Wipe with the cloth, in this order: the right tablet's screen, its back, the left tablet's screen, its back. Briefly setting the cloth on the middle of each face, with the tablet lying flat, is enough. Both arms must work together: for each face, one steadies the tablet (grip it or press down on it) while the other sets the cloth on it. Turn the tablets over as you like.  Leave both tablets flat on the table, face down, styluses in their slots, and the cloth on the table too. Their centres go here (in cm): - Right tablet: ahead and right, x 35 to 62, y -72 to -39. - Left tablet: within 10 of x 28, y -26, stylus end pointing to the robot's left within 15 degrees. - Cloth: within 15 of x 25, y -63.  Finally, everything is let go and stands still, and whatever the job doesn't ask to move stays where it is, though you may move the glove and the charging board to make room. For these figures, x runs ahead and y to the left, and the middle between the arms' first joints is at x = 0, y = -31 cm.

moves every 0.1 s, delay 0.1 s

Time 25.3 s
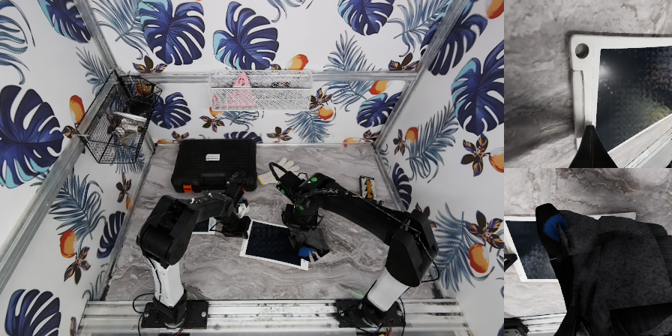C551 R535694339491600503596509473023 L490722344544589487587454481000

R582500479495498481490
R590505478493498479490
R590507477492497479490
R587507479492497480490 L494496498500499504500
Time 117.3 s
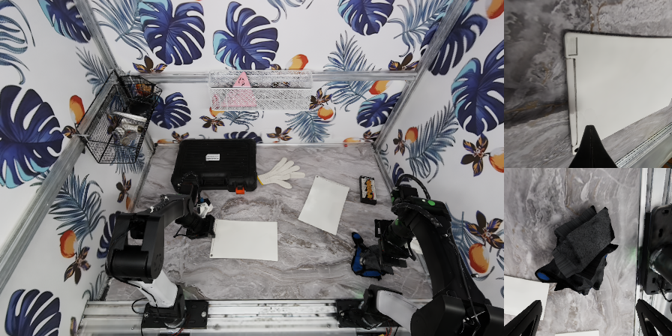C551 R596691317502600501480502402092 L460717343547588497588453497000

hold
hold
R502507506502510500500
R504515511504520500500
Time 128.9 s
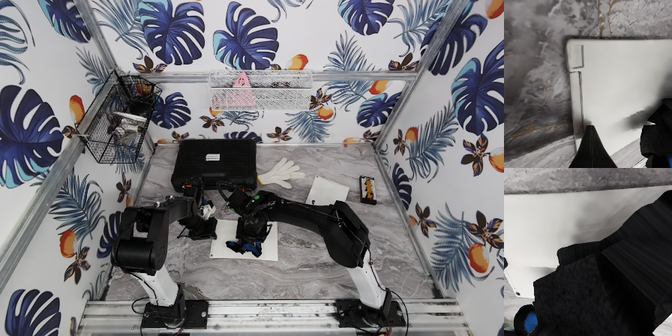C551 R493715338480598500597519488052 L461722343544589496589455494000

R519549491495498487490 L497510491496500501500
R518548491496498487490 L498510491496500501500
R518548491495498487490 L498510491496500501500
R518548491495498487490 L498510491496500501500
R519549491495498487490 L498510491496500501500
R520550490495498487490 L498510491496500501500
R519549490495498487490 L498510492496500501500
R518548491495498487490 L497510491496500501500
R518548491495498487490 L497510491496500501500
R519548491495498487490 L498510491496500501500
R520550490495498487490 L498510491496500501500
R520549490495498487490 L498510491496500501500
R518548491495498487490 L498510491496500501500
R518548491495498487490 L498510491496500501500
R519548491495498487490 L498510491496500501500
R520550490495498486490 L497510492496500501500
R520549490495498487490 L497510492496500501500
R519549490495498487490 L498510491496500501500
R519549491495498487490 L498510491496500501500
R518548491495498487490 L498510491496500501500
R519548491495498487490 L497510491496500501500
R519549491495499487490 L498510491496500501500
R520549490495499487490 L498510491496500501500
R516541492496499489490 L498510491496500501500
R512534494497499490490 L498510491496500501500
R507517496498499493490 L498510491496500501500
R504503498499498495490 L498510491496500501500
R505478498499498497490 L497510491496500501500
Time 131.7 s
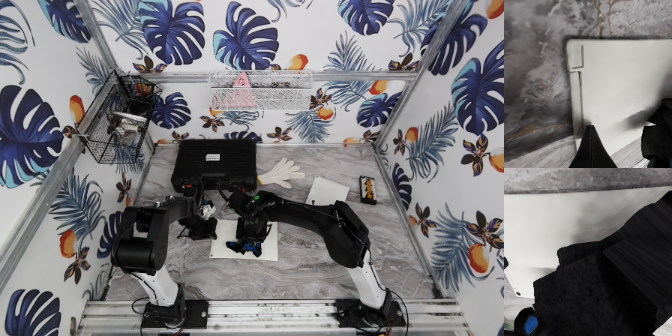C551 R493716339480598500597520489052 L461722343545589496589455494000

R505454499500498498490 L497510491496500501500
R519438501502498501490 L499506490495500500500
R530428505505498505490 L500502489495500500500
R551440502507498506490 L501493488495501499514
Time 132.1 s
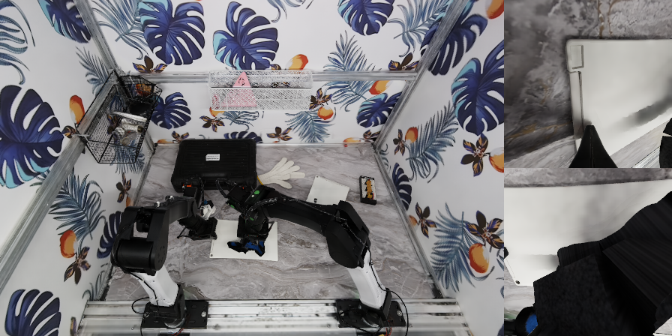C551 R495710337485599497598515489052 L461722343545589496589455494000

R566456502507499505490 L502483488495502498506
R575476497505499502490 L493472488495502498515
R574485496504498501490 L485463491496503499509
R573488496504497501490 L479459499500502498526
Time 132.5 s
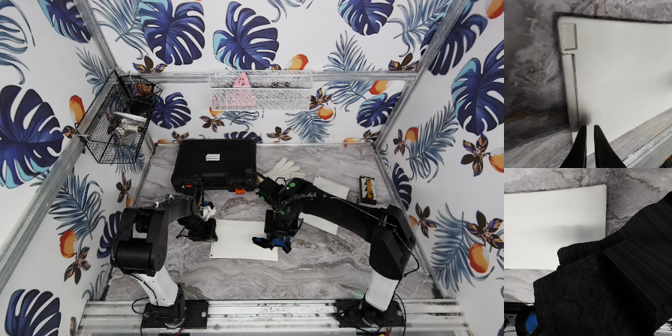C551 R521698335485599498598514487051 L460719341545589491589454494013

R573486496505496502490 L476461501502502498519
R573485496505495502490 L475467497500502498528
R573487494505494501490 L476469496499503498519
R573488494505492500490 L476470497500502499528
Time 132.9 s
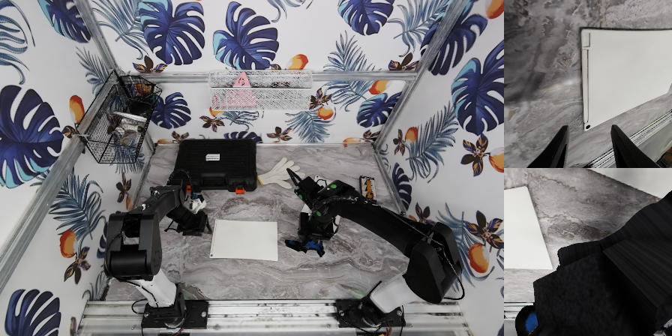C551 R548697332487599498598512483051 L452710343546588492588453494049

R574490493504491500490 L476471498500502499518
R575491495505491500490 L477474497500502499524
R575492496505491499490 L478476498500501499515
R573495500507492498490 L483481500501501499515
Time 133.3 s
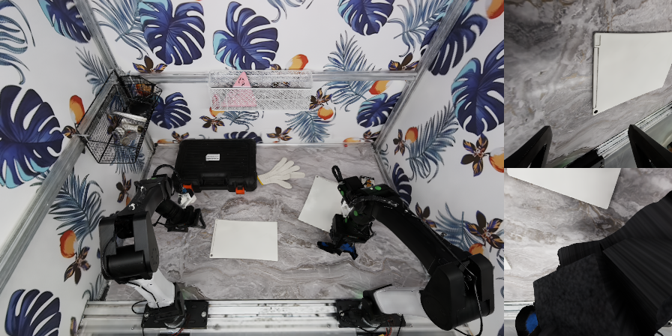C551 R574696329488599498597511480051 L444703344546588494588453494082

R571498505509493497490 L487485501501500499508
R560513508509495496490 L493490500500500499505
R551526511510496496490 L496493499
R531534512509496497490 L499495498
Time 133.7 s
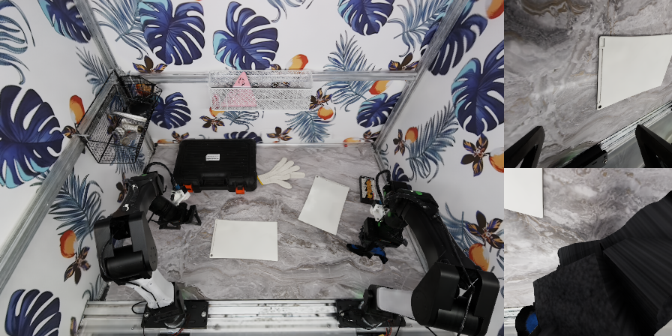C551 R598699327490600500596509475051 L440699345546588496588453493093

R518535515508497498490 L499495499
R509530517508497498490 L499495499
R505525517508498498490 L499495500
R504517515507498498490 L499496500
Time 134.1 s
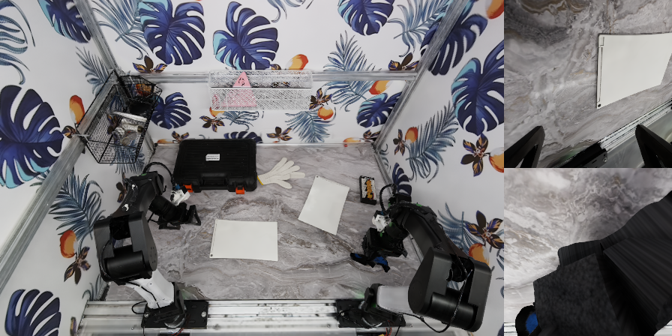C551 R602712324490599498597509475051 L439699345547588495588453493093

R502512512506498499490
R503505512506498499490
R503502512506499499490
R502501514506499499540
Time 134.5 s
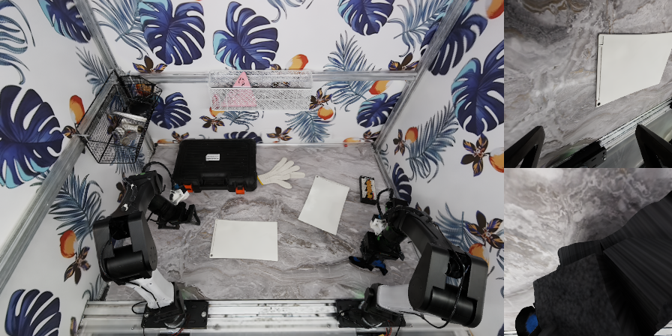C551 R602716323490599497597508476051 L439698345547588495588453493093

R502501514506499499540
R502501513506499500535
R501499513506499500505
R501498514506499500500
